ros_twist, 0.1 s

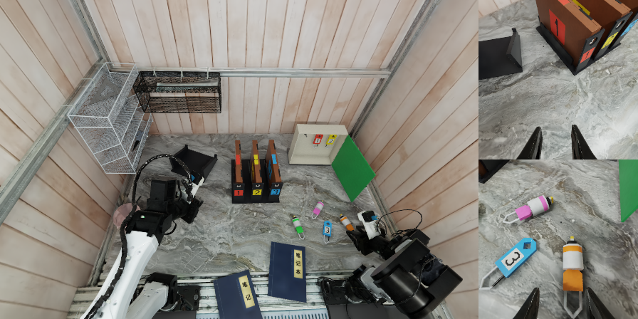R 196 -374 45, 71 30 -63, 37 -93 -2, 46. L 263 213 193, 60 -40 -70, -56 -83 -1, 29. Camera -106 90 878, 62 -3 -78, -4 -100 1

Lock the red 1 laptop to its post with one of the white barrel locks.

right_twist: {linear: {x: 0.028, y: 0.014, z: -0.048}, angular: {x: 0.04, y: 0.02, z: -0.04}}
right_gripper: {position: 0.046}
left_twist: {linear: {x: 0.000, y: 0.000, z: 0.000}, angular: {x: 0.00, y: 0.00, z: 0.00}}
left_gripper: {position: 0.028}
